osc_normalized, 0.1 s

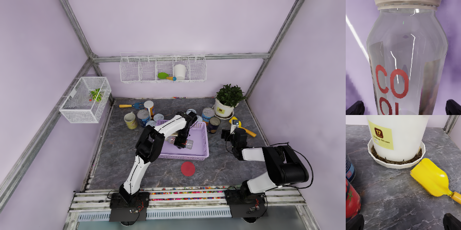R 383 -317 72, 89 -16 -43, -13 -99 9, 89. L 322 16 43, -1 3 -100, 95 -32 -2, 89. Camera -120 78 876, 62 -1 -78, -2 -100 0

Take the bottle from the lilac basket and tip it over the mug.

[0.000, 0.000, 0.000, 0.000, 0.000, 0.000, -1.00, -0.005, 0.001, -0.007, 0.000, 0.000, 0.000, -0.10]
